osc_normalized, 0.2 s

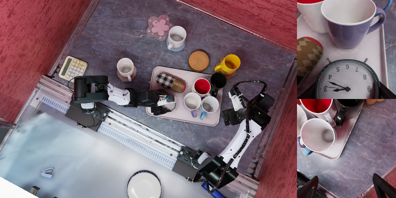R 256 -330 182, 19 17 -97, 68 -74 0, 94. L 192 -48 45, 37 -69 -61, -88 -48 0, 80. Camera -53 -59 1299, 17 9 -98, 44 -90 0

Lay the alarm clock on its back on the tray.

[0.000, 0.000, 0.000, 0.000, 0.000, 0.000, -1.00, -0.003, 0.002, 0.000, 0.000, 0.000, 0.000, -0.54]
